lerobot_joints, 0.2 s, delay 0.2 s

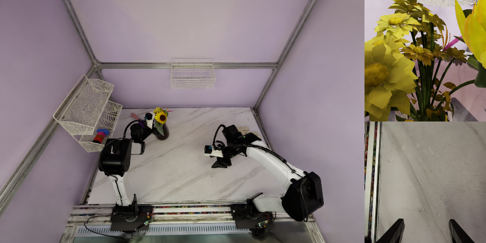R joints 23 78 61 -59 -30 -60, 211 -115 152, -2 54 -84, 100 -3 -4, 55. L joints -3 111 47 61 35 0, 480 184 172, 79 -62 -3, -62 -79 2, 65. Camera -127 59 890, 64 -2 -77, -2 -100 1
{"right_j1.pos": 22.7, "right_j2.pos": 77.9, "right_j3.pos": 61.0, "right_j4.pos": -58.8, "right_j5.pos": -30.4, "right_j6.pos": -60.5, "right_grip.pos": 60, "left_j1.pos": -2.8, "left_j2.pos": 110.9, "left_j3.pos": 47.4, "left_j4.pos": 60.9, "left_j5.pos": 35.4, "left_j6.pos": 0.4, "left_grip.pos": 69}

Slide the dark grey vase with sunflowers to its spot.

{"right_j1.pos": 22.7, "right_j2.pos": 77.9, "right_j3.pos": 61.0, "right_j4.pos": -58.8, "right_j5.pos": -30.4, "right_j6.pos": -60.5, "right_grip.pos": 60, "left_j1.pos": -9.6, "left_j2.pos": 100.6, "left_j3.pos": 46.4, "left_j4.pos": 51.6, "left_j5.pos": 28.3, "left_j6.pos": 0.1, "left_grip.pos": 51}
